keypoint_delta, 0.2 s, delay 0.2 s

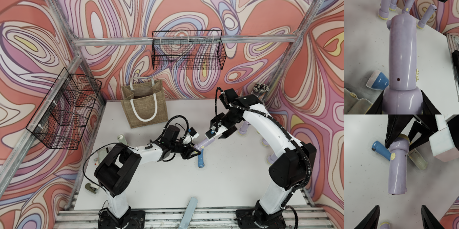R 197 680 432, -32 95 7, -57 -25 79, 59. L 109 780 391, 87 47 11, 31 -36 -88, 45. Camera 882, -2 78 63, 100 2 0

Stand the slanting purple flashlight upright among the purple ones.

R497491496494501502490492508 L503480508494498543524463466
